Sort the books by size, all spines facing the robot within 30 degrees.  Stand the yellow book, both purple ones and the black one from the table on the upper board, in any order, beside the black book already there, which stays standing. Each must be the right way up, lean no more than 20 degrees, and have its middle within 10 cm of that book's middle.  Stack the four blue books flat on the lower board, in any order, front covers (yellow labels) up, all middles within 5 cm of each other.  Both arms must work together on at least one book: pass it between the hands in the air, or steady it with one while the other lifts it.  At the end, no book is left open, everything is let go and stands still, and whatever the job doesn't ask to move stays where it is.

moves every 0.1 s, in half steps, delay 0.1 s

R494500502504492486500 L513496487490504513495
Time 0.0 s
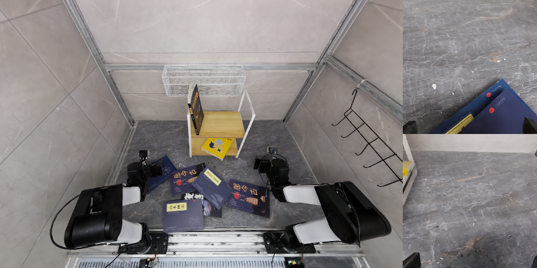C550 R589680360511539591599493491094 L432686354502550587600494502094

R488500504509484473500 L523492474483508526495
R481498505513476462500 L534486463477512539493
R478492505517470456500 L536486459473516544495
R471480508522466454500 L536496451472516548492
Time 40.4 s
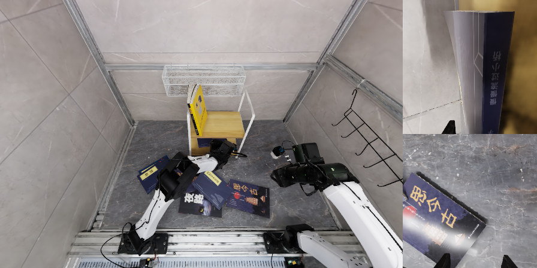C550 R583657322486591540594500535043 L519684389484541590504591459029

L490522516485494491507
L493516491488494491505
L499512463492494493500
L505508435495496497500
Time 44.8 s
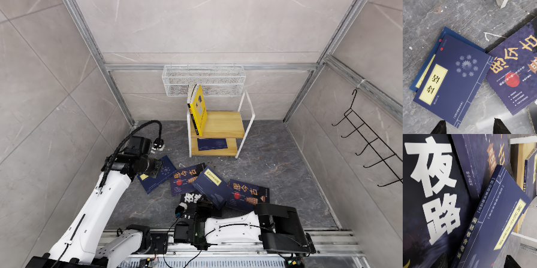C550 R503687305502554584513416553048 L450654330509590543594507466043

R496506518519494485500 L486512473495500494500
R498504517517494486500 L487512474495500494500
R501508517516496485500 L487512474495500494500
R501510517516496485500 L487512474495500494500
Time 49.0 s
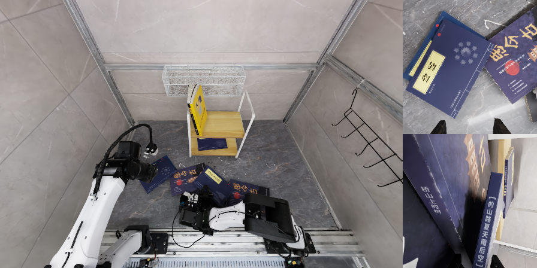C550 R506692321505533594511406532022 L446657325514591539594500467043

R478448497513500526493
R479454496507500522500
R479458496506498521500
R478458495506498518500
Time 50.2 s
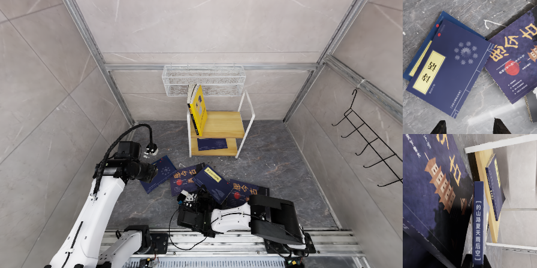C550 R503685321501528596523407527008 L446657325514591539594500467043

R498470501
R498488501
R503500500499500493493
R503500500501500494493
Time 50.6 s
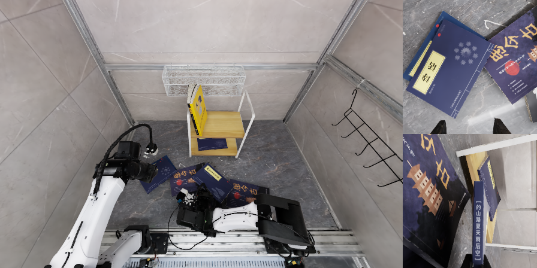C550 R503680321501528596525407527008 L446657325514591540594500467043

hold
hold
hold
hold
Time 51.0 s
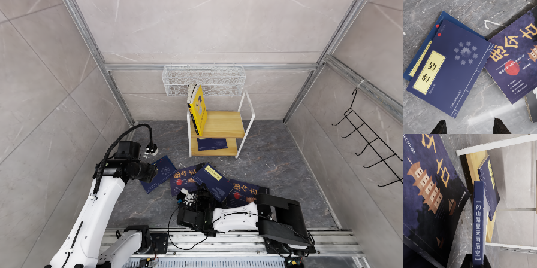C550 R503680321501528596523407527008 L446657325514591540594500467043

hold
hold
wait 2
R505496529502488499493 L502518499501504512505
R510488558502474499493 L503534498501508524505
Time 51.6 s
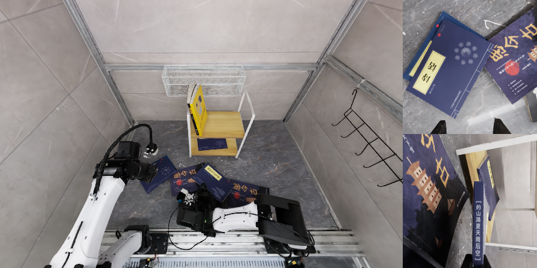C550 R503680321501527596522406526008 L445657325513591540594500467044

R510486561501472502493 L500538497501508527500
R497472577501462507493 L497540500503508533500
R475462575503452513493 L491540505508508539500
R473466557503452513493 L491536505507506535500
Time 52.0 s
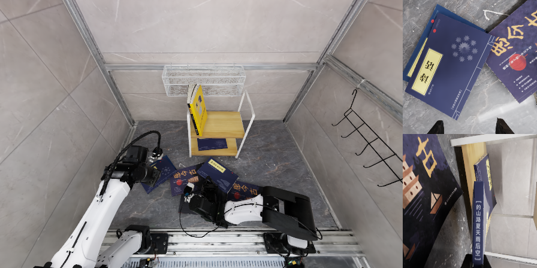C550 R510680331495528596514405528008 L447663324506592539591510461047

R476462563503448513493 L489536506507506538505
R472458565504444512493 L486536508509506541505
R473460552504448512493 L489532506509504537500
R476460557506446513493 L488536504509504537500
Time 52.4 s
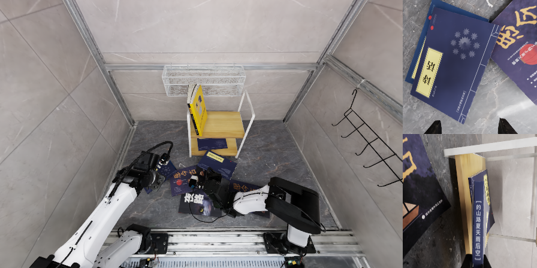C550 R512678343480529593509406531008 L448670323494591540585525454051

R476460557506440511493 L486536508511504540500
R475464543506444511493 L489534509509504537500
R478462550507446512493 L488538507508504539500
R473460552508446514493 L489538509509504541500
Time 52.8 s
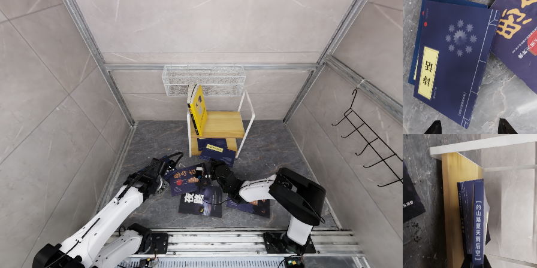C550 R515677355466531589504406534008 L449677322483589543577539450051

R465458540508450514493 L489532506509504537500
R463462553510462515493 L489534506510504538500
R462480558507470512493 L489532509513504538500
R460496549505474509493 L491530507510504535500
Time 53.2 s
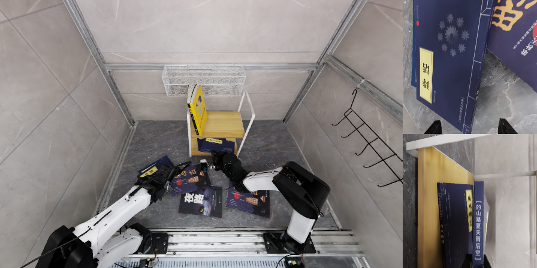C550 R515673365454528584502406533008 L449684322472585545567551446051

R469506555502478506493 L489532506511504537500
R478510556502480506493 L489528509514504537500
R478508556502482506493 L491528505511504537500
R480508533502482506493 L489514506511500527500
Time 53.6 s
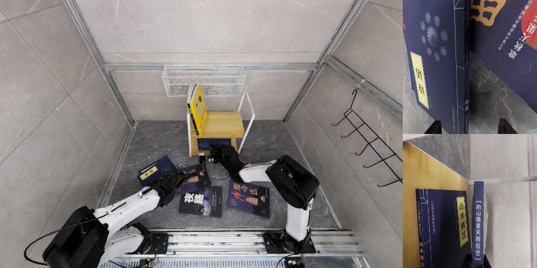C550 R513673376451527583502405532008 L449691321462579548554561443051

R479512522501482504493 L489498509512498519500
R478514517502482506493 L489490509511496511500
R478516520502484506493 L490494503509498511500
R484514515502486506493 L489496499506498511500
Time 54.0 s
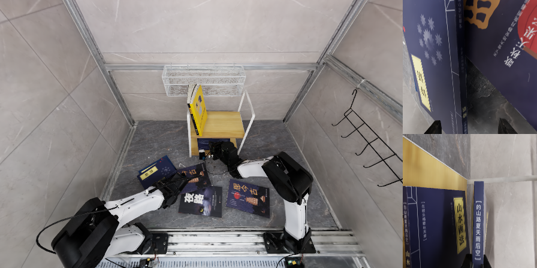C550 R512675381450528582501405533008 L449692322458575551550566444051

R486510514502486506493 L488496497503498510500
R483506511503486508493 L490498497502498509500
R483508514503486508493 L492498499501498507500
R484510512503486508493 L495500497
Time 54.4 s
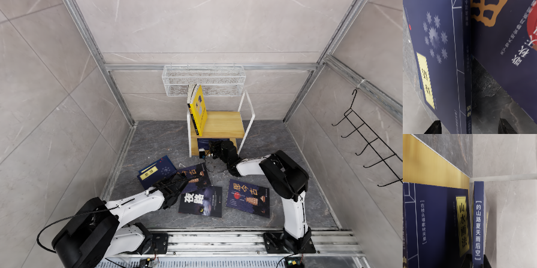C550 R513677384450528582501406533008 L449691323456573552549568446051

R484512512503486508493 L498500497
R485506510505486509493
R484502505505486509493
R483498501505486509493
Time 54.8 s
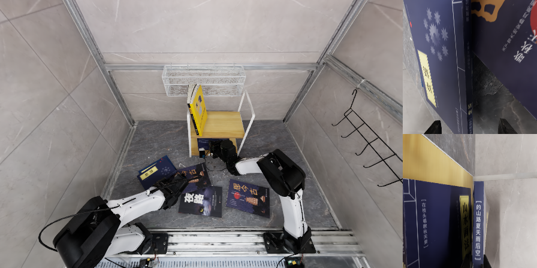C550 R513679386450529582500406534008 L448691322454572552548570446051

R484496500505486509493
R484496500505486509493
R484496500505486509493
R484496500506488508493
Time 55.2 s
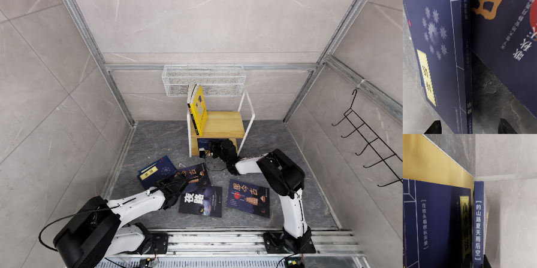C550 R512680386449529581501406534008 L448691322453572552547570446051

R485492497505490506493
R486490496504492505493
R492490496502496503493
R496494498
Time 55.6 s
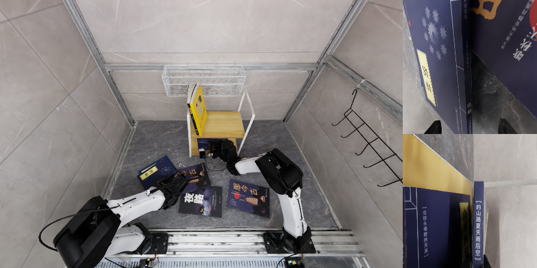C550 R511680386445526579502405532008 L448692322453572552547570446052

hold
hold
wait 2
R502504503500502500516 L495510509
R501508504499502498516 L488522517
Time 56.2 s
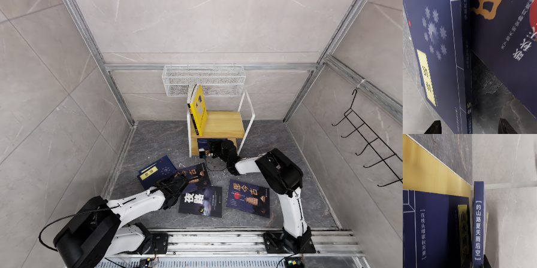C550 R511679386444525579502405532008 L448692322453572552547570446052

R498516507497498487520 L482526522
R495528509493494472508 L477528523497502500500
R496544508491492459511 L479518525
R497560502485490448507 L480512529
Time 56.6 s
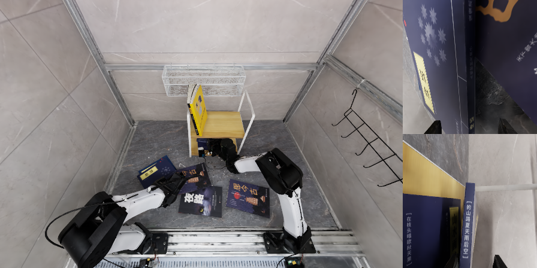C550 R509677388444525579498404529031 L445694325452572551548570447052

R514566479484492454505 L480508529
R529566456483494462500 L478508527499506498500
R547558437485496474500 L479510525497506500500
R556538425488498481500 L480508526497506500500
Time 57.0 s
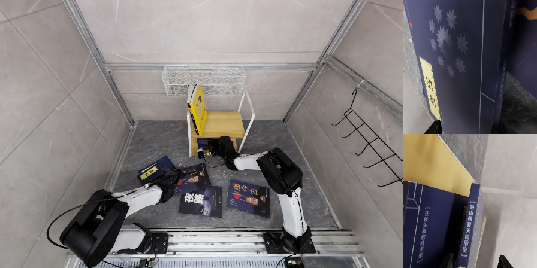C550 R510683387446537576482407532037 L442695330453572551548570447052

R560502424493500491500 L486508518497506500500
R562488423493500498500 L494506512499506498500
R548490444 L499502508
R552488449491500502500 L501492504508504504494
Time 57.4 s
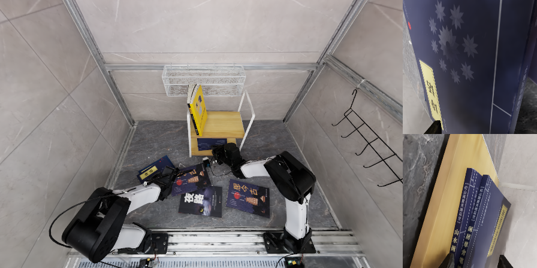C550 R517685377447542574477409535037 L439696332453572550547569445052

R559486446487500506500 L500484503515502509494
R569486430482498506500 L498476501520500515500
R551490445485498507500 L497476502518500514500
R548496442482498506507 L494468502524498514489
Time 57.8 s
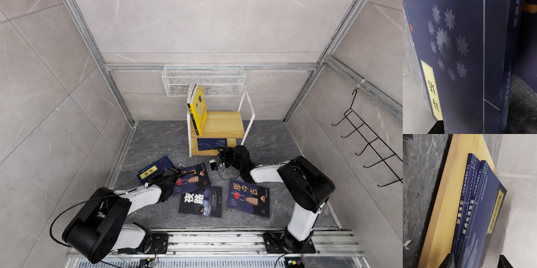C550 R526679370446540574481409536037 L440695331451569553543572446047

R554508432477496506507 L491464502528496516489
R569510420472496504500 L494458502532496518494
R553510438477498503500 L491464505526494513500
R549510436475496504500 L491462505528494513490
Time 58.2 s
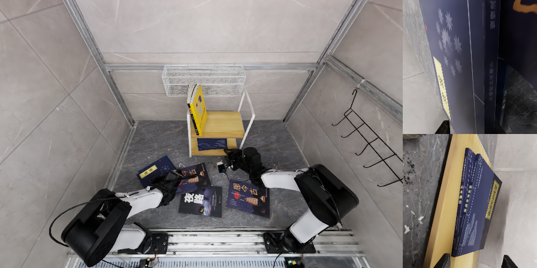C550 R535675363444540573485409539044 L441692331447561559536579451036

R551522426472496504500 L490460503530494515490
R565524411467496503500 L493456501532494518494
R552522431471498502500 L491462502527494515500
R548522429472496504505 L490470503522494508486
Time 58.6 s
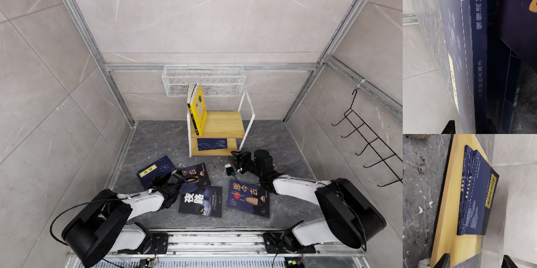C550 R543670356443540571489410542044 L441689331443551565530586458027

R550530422467494503505 L488478501515494503487
R565534408462494504500 L490484500511494501493
R547530424470494504500 L493486501511496501500
R544534420467492503500 L493486501510496500486
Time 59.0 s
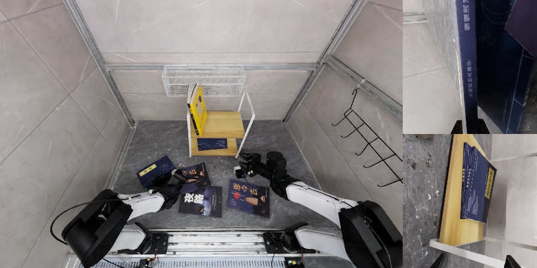C550 R550667351441541570493411545048 L441687331442548566528588462014

R546542413464492503500 L493488501508496501486
R554538407462492504500 L496494501504498499493
R541536417467492503500 L497500500500500500494
R528544422467490503500 L499494498500500500494
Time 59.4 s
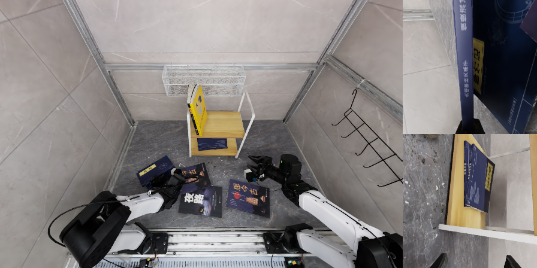C550 R560662343440541569497413549048 L440685332440544567529590466008

R522552424464488503500 L499486498
R521548427467490503500 L499482498
R518542432470490504500 L500484500
R509538437472490504500 L501484502
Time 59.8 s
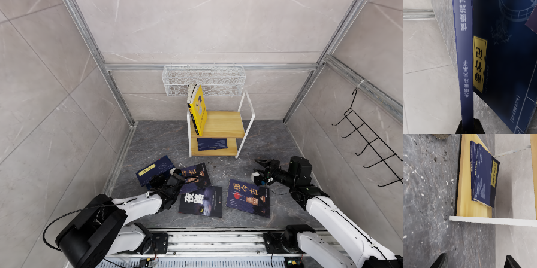C550 R566662338439544566498416554048 L440684331441544567529590467008

R505536442475490504500 L501484504
R505532448475492504500 L503482508
R504528453478492505500 L506480511
R502526455478494505500 L506480511
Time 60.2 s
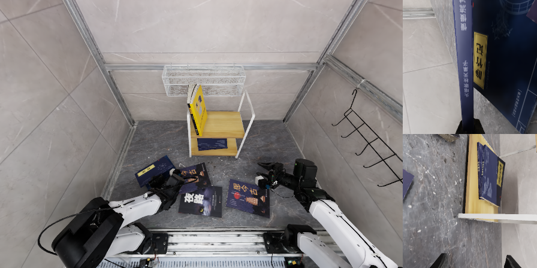C550 R568663334438546564498418557048 L439683330440545567528589465008

R504520456481494505500 L506480511
R499516460484494505500 L505482509
R497516467484494505500 L505486509
R491518469484494505500 L505488509
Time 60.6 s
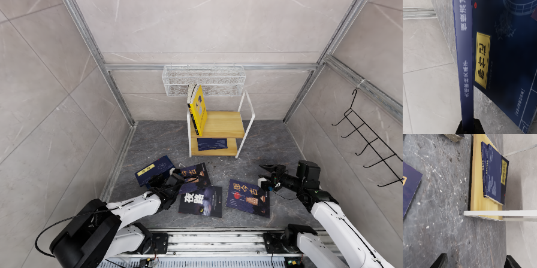C550 R570664331438547562498419559048 L439682330440545567528589465008

R492518473485494504500 L506488511
R492518473485494504500 L506488511
R493516475485496504500 L505490509
R493516478487496503500 L504494505
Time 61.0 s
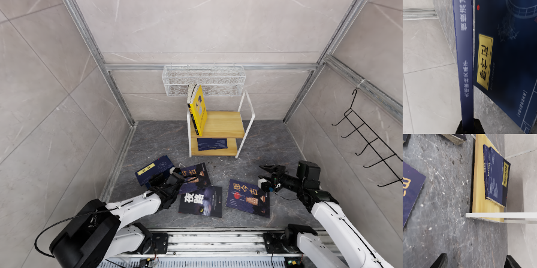C550 R570664330436548561497420560048 L440681331440544567529590466008

R495512484490498503500
R497508487493498501500
R499506493
R500502497
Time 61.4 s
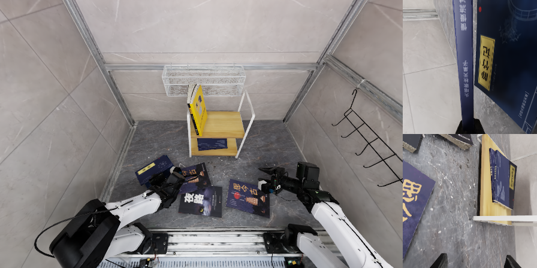C550 R569666328435550558498423564048 L440680331440544567528590466008

hold
hold
hold
hold
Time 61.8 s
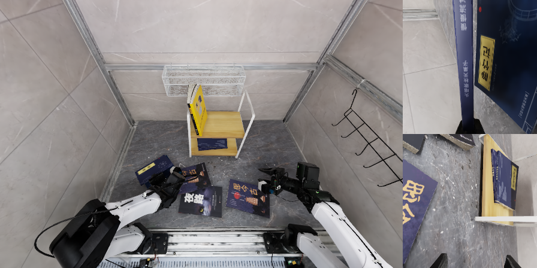C550 R569666328435550557497424564048 L440680331440544567528590466008

hold
L528494490502508499494
L558488483503514500494
L580484475506520501494
L554486478506512501494
L544490475505508503494
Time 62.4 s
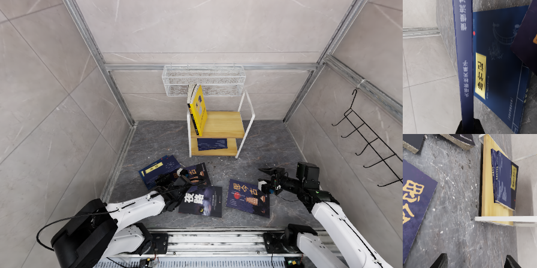C550 R569666328435550557497424565048 L451678330450545574527589464008

L546494474503510508494
L566490474503516508494
L545490480505510506494
L543490484505508506494
